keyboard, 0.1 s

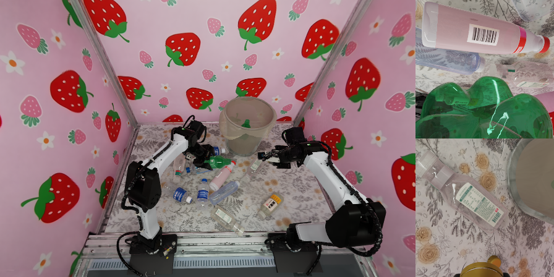R 304 694 440, -24 89 40, 1 -41 91, 29. L 15 703 427, 58 81 -8, 31 -14 94, 57. Camera 883, -1 77 64, 100 1 0

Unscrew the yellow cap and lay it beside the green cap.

R> d11 f8 w4 k1 e2 l1 x17 L> x6
